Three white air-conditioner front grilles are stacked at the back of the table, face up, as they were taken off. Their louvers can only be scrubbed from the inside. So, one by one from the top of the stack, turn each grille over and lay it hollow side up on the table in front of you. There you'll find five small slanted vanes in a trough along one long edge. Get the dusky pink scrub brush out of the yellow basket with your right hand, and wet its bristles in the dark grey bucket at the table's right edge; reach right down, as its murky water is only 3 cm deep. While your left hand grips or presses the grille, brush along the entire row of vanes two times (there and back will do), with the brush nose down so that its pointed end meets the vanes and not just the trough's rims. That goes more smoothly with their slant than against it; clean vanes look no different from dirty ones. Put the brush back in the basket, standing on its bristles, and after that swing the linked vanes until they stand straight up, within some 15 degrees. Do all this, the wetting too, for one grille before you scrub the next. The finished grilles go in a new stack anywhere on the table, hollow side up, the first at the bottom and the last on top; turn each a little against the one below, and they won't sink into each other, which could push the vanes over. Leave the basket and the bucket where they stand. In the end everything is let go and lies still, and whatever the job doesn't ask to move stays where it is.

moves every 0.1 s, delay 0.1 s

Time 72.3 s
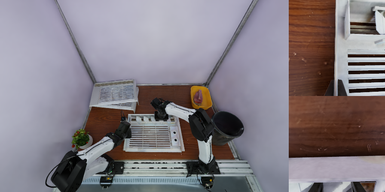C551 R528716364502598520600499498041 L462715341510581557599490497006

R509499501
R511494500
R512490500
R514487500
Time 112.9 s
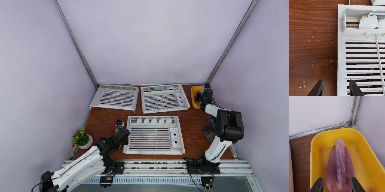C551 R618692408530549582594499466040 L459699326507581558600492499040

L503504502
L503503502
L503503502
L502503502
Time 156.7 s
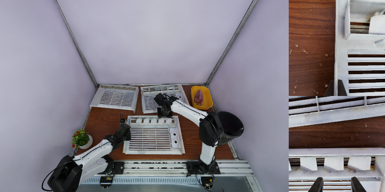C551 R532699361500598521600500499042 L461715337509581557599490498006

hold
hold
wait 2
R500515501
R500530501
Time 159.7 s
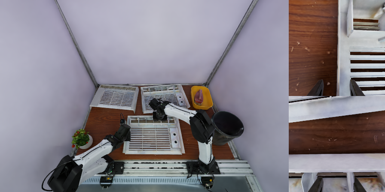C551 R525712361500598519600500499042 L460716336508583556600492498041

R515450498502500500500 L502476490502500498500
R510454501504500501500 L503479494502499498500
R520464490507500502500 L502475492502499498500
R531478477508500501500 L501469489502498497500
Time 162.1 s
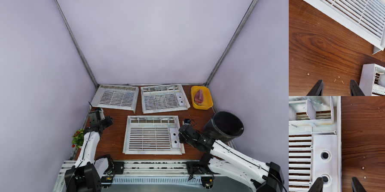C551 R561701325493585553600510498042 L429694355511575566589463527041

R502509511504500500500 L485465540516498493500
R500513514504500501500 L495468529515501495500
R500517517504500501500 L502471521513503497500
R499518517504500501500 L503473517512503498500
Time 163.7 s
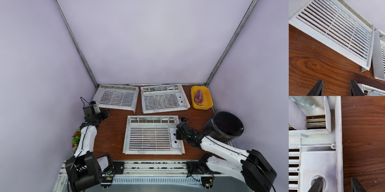C551 R560713335494584554600508498042 L425685365514563576586453523041

R502502501
hold
R500498502
R499497502
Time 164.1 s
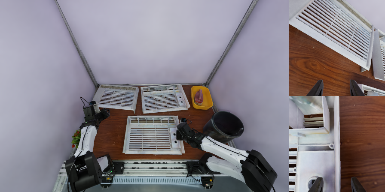C551 R561713335493583555600509498042 L425685366514563576586453523041

hold
hold
hold
hold
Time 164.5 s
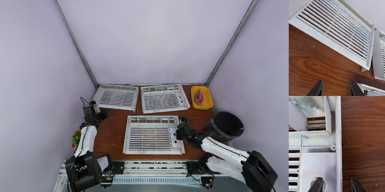C551 R560713335493583556600510499042 L425685365514564576586453523041

R501501499499500500460
R501501500499500500460
R501501500500500499481
R502502498499499497500
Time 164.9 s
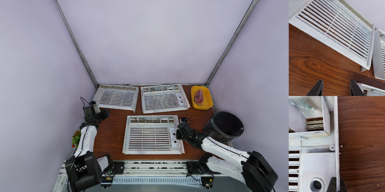C551 R560713336491582556599513497005 L425686365514564576586454523041

R503502499500500496500
R503502499500499496500
R498492503502499502496
R493483507505500508496
R489474511507500514496
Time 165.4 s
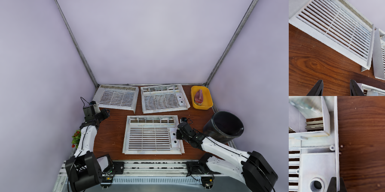C551 R560712336491582556599513497005 L425686365514564576586454523041

R483467514508499519497
R481458515509499522497
R477445517510500525497
R476432516511500525497
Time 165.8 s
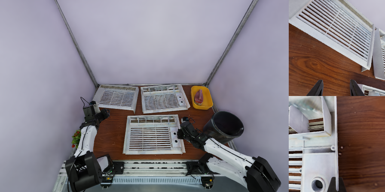C551 R561709335487581557599517498004 L425686365514564576586454523041

R473435518511500524497
R470424520512500526497
R468432521513500527497
R470427519512500526497
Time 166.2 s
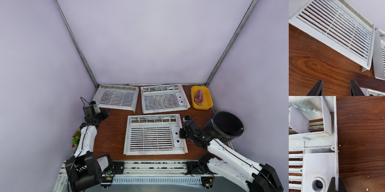C551 R562702334486582556598517498004 L425686365514564576586454523041

R470436519513500526497
R474427521512500526497
R474434521513501526497
R476423523513501526497
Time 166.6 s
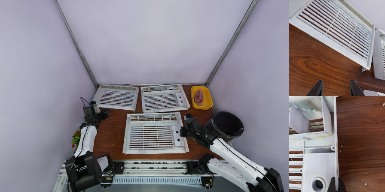C551 R563697334485582555598519498004 L425686365514564576586454523041

R473430522514500525497
R475427522513500525497
R473436521514500525497
R483439530513500523497
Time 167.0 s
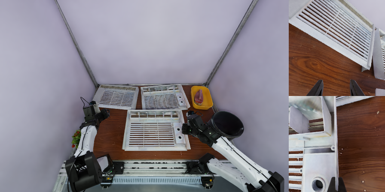C551 R564690336484581556598521497004 L425686365514564576586454523041

R491441540513500522497
R496439546513500521497
R487441539515499521497
R484442541517496521497
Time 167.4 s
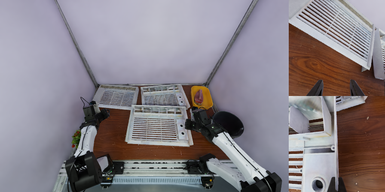C551 R571686342488583555597521489004 L425686365514564576586454523041

R486444545517495520497
R490445551516495519497
R488445545518497519497
R487443548520497519497
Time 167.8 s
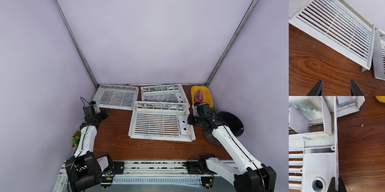C551 R576685349489585552597520488004 L425686365514564576586454523041

R487443554520496519497
R482444550520495519497
R485444550521497518497
R485444554521497518497
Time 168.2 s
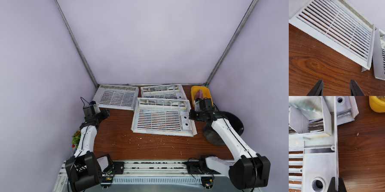C551 R579684356489584552597520488004 L425686365514564576586454523041

R483446548520497518497
R486447556520498518497
R485447552521498518497
R483446546520498518497
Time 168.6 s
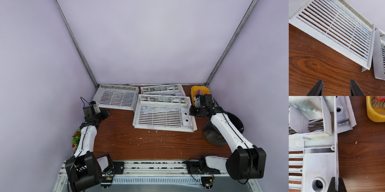C551 R582684363489585552597520488004 L425686365514564576586454523041

R483446553521499518497
R481446545521498518497
R484447556521499518497
R485448553521499518497
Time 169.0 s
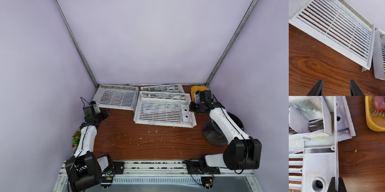C551 R583683370490584553597520487004 L425686365514564576586454523041

R483448547520499518497
R484446552521499518497 L493500509503496495500
R482446545521498518497 L493500509503496495500
R485446555521499518497 L488500518505492491500
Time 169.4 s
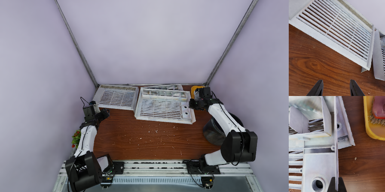C551 R584683378490584554597521486004 L424685366513563577585453524041

R485448552520500517497 L490501518505493490500
R486447561520500517497 L490504520507491487500
R485447551520500517497 L493502514506493489500
R488447555520501517497 L495505514507492487500
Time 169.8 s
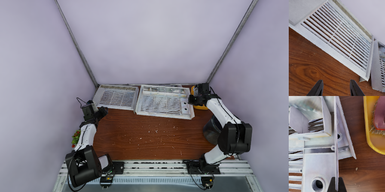C551 R585683387490583554597521485004 L420684372511557581579445528041

R488448550520501517497 L497510510505493488500
R490447559520502517497 L498518509505491486500
R492448563519502517497 L499519509505490485500
R490448554519502517497 L499515506504492488500
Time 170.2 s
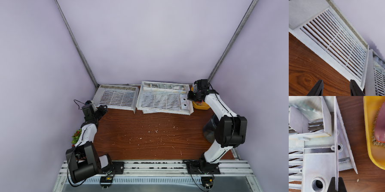C551 R586682397491583556597521484004 L419687375510551585570435531041

R490448545519502517497 L499511505504493490500
R490453545518502516497 L499512506506491489500
R491456556518502516497 L501519506507489487500
R491456553518502516497 L502520503504491488500
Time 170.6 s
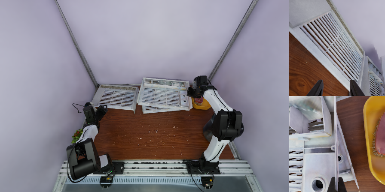C551 R587683406491582557596522483004 L419689377508545589560427532041

R491467541518502516497 L502518504505490488500
R490475529518502516497 L501512506508489487500
R488481527519501515497 L502518506509487486500
R488489528518501515497 L502521505508486484500
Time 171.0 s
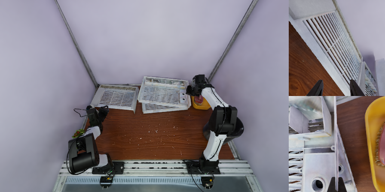C551 R588688409492582556596522482004 L420693378506541591551420533041

R489486528517501512497 L501517505510486484500
R490482529517501509497 L500512506511485485500
R492478527515501505497 L500511505512485484500
R494478524513501502497 L500511504512484484500
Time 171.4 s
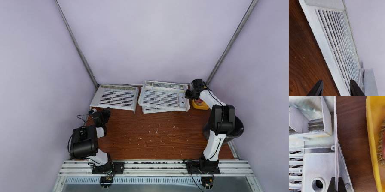C551 R589697409494584555596520481004 L422702381499535594533411533041

R496484520510502500497 L499511503512484484500
R497489517507503498497 L498509502511485486500
R497493515505502497497 L497505501511487487500
R498493514505503498497 L496501498509490491500
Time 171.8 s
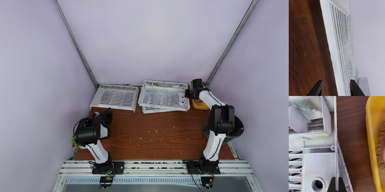C551 R589697409496583555597517481004 L423706383492528596517406529041

R500494513505503498497 L497502497507491492500
R502495512504503496497 L499505496506492492500
R503498511503503495497 L501511495504492491500
R503500510502503493497 L500514495503492491500
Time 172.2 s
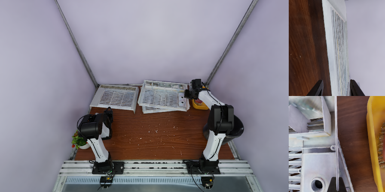C551 R588697409496583555597517481004 L423707384486522597508403523041

R504503509501503492497 L500512496504492491500
R505503509501503492497 L499509496503494493500
R504502508501503493497 L499506496502495495500
R504502508501502493497 L498502496502497497500
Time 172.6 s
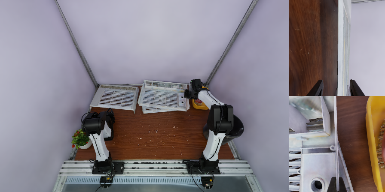C551 R588697410498583555597515481004 L423709384482521596501402521041

R504502507501502493497 L499503496501498498500
R504502507501502494497 L500505496
R504502507501502494497 L500507496
R504502506501502494497 L500507496
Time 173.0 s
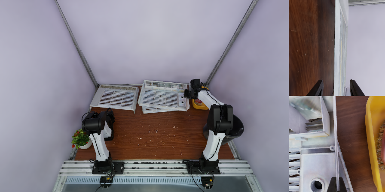C551 R588697410500583555597513480004 L422708384481519596500402519041

R504502504500502496497 L501505496
R505502503500502496497 L501504496
R505502502500502497496 L501503497
R506501500500502497496 L500503498
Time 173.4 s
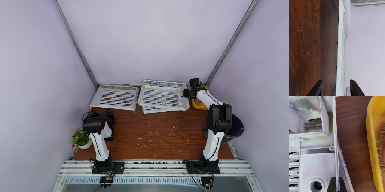C551 R588697412501583556597512480005 L423709383481520596499402520041

R506501500500502497496
R506501500500502497496
R506501500
R505501500
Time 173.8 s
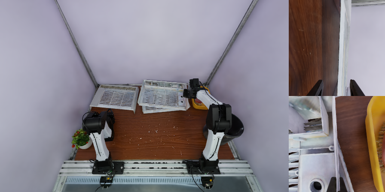C551 R588697412502583556597511480005 L423709383481520596499402520041

R505501500
R505501500
R505501500
R505501500
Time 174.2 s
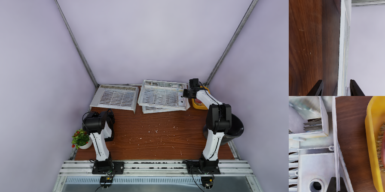C551 R588697412502583556597511480005 L423709383481520596499402520041

R505501500500501499540
R505501500500501499540
R497500499500499505538 L502500515502500500500
R485495500501496512513 L504499530505500500500
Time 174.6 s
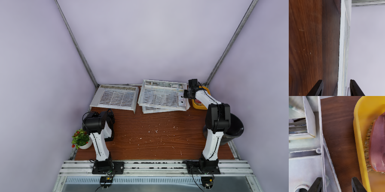C551 R593699412515583554597498476046 L423710383481520596499402520041

R482495500502495514507 L503497529505500500500
R477484493502494514500 L503494531507500500500
R474475487501494513500 L502493528506499500500
R474467483502494512500 L502495530506499500500
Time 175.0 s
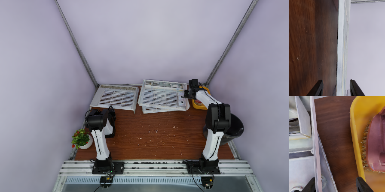C551 R594699411516583554597498474056 L423710392482516597500401516041

R475468486502494512500 L502494522505499500500
R476472486501494511500 L501496511503499500500
R476480485500493511500 L500498504
R475483485499493511500 L500497503
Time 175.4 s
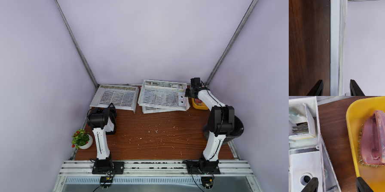C551 R594692408515582555596500473056 L424710398481512597500401512041

R475481486500493511500 L501497503
R474480488500493511500 L501497503
R474482488500493511500 L501497504
R473483489500492510500 L500497503
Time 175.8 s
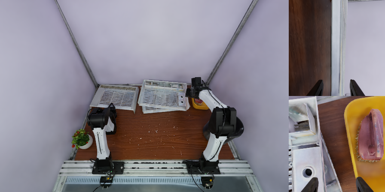C551 R594689405515582555596500473056 L424710398481512597500401512041

R473482489500492510500 L500497502
R473482490501492510500
R474484492501493510500
R475486494501493510500
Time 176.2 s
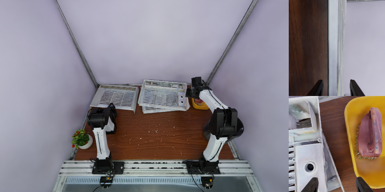C551 R593687404515583554596500473056 L424709398481511597500401511041

R476488494501493510500
R477489495501493510500
R477488495501493510500
R478490496501493510500
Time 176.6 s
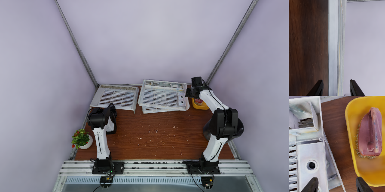C551 R592686403514583555597501474056 L424709398481511597500401511041

R481493498500494509500
R486498499500495507500
R491500501500497505500
R494499502500498503500
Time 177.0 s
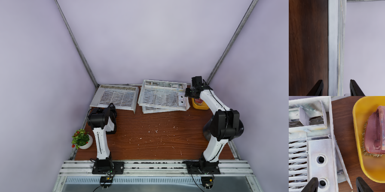C551 R588684402506583555597507478056 L424709398481511597500401511041

R497499502
R499499502
R500499502
R501499502
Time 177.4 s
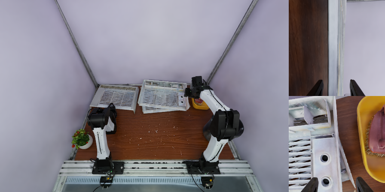C551 R587684402504583555597509479056 L424709398481511597500401511041

R501500502
R501500502
R501502501
R501503500
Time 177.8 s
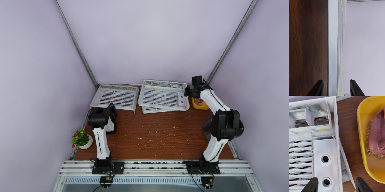C551 R587683403504583556597509479056 L424709398481511597500401511041

R501503500
R500503500
R500503500 L500500500500500500460
R500503500 L500500500500500500460
R500503500 L500500500500500500481
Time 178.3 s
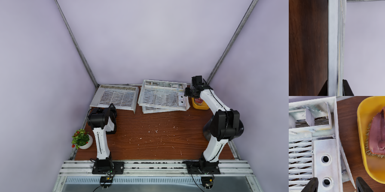C551 R587683403504583556597509479056 L424707399481508598500400508015

R500503500 L500519495492500500490
R500503500 L500518494493500500490
R500503500 L500518495493500500490
R500503500 L500510495494500499490
R500503500 L500502495496500499490
R500503500 L500492496500500499490
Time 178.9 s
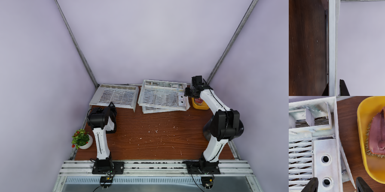C551 R587683403504583556597509479056 L424704400481505598500400505011

R500502500 L500485498502500498490
L499474500504500498490
L499464500506500498490
L499452499508500498490
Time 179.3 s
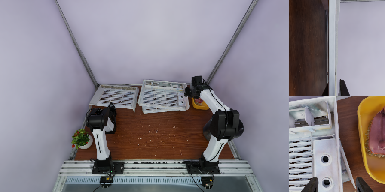C551 R587684403504583555597509479056 L424703398481508598500400508011

L499440500512500498490
L499429501515500498490
L499419503519500497490
L499424505521500497490
